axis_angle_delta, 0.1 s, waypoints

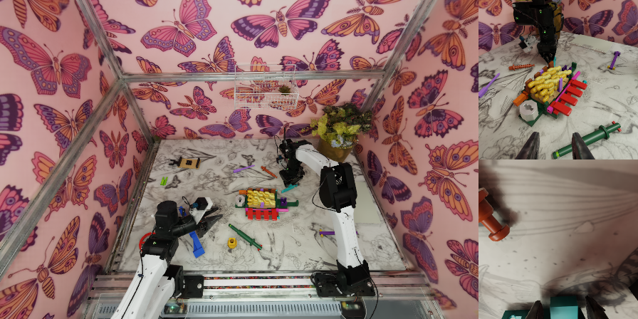R 425 -176 20, -7 -4 -100, 41 -91 0, 34. L 204 149 181, 48 -83 -28, -87 -50 0, 32. Camera -120 61 885, 63 1 -78, -1 -100 -2

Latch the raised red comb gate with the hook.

right position: -0.2 0.0 -0.5; rotation: -0.79 0.50 0.35 0.5; gripper: 3.4
left position: 0.0 0.0 0.1; rotation: -0.22 0.93 -0.30 0.6; gripper: 3.1
